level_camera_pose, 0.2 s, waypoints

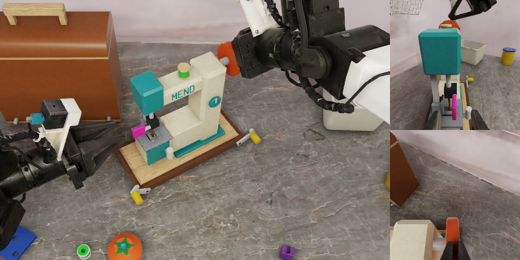R 91 428 495, -42 57 71, 85 -3 53, 6. L -118 510 362, 85 0 53, 53 1 -85, 28. Camera 681, 3 81 59, 100 -4 0
R523607374458557571585497553006 L471627340585500553553501415028

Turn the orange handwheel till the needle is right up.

R523609372454547575585499552005 L471628340585500553553501415028
